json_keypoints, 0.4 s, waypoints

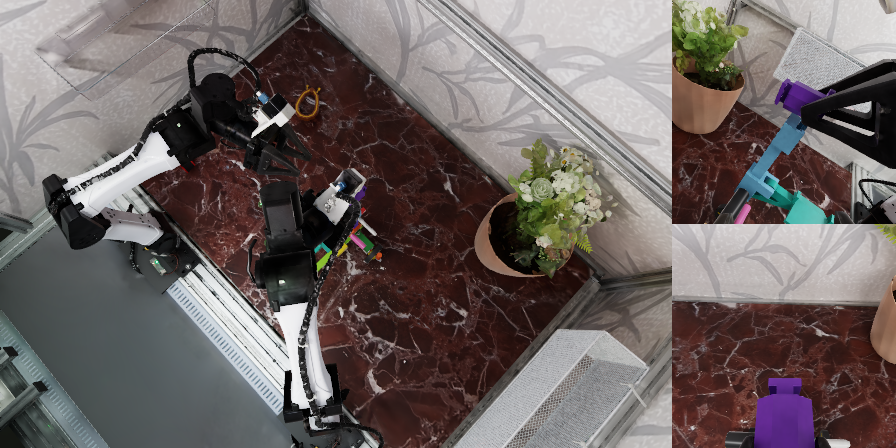R 345 -17 390, 82 2 -56, 2 -100 0, 25. L 333 103 378, 29 -95 -11, -84 -31 45, 45. Camera 179 -152 1166, 15 15 -98, 71 -70 0
{"right": {"points": [245.8, -19.4, 457.4, 344.3, 5.8, 389.6, 345.4, -39.4, 389.6]}, "left": {"points": [297.8, 217.2, 391.2, 305.6, 93.1, 393.1, 360.5, 113.3, 363.9]}}

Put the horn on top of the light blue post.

{"right": {"points": [244.4, -22.9, 459.1, 344.2, -15.4, 392.1, 343.8, -35.4, 392.3]}, "left": {"points": [304.4, 217.1, 384.1, 309.4, 92.8, 386.2, 366.4, 112.2, 359.1]}}
